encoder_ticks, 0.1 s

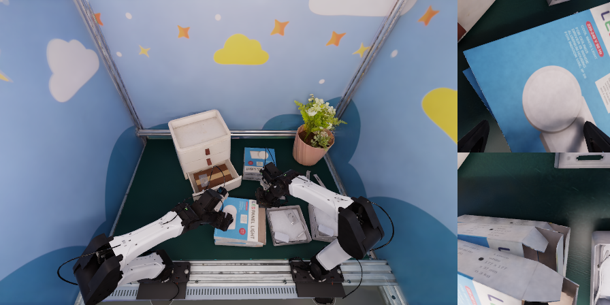R joints 32 92 65 -51 -17 39, 245 -91 99, 1 35 -94, -9 -93 -35, 0. L joints -47 66 40 -28 5 -20, 192 76 112, 33 -48 -81, -53 -81 26, 92. Camera -127 59 897, 65 -1 -76, 0 -100 1
2417,3090,2788,1466,1852,2496,0,1514,2801,2499,1734,2110,1815,92

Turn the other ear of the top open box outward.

2395,3097,2793,1468,1846,2467,0,1515,2815,2480,1701,2096,1821,93
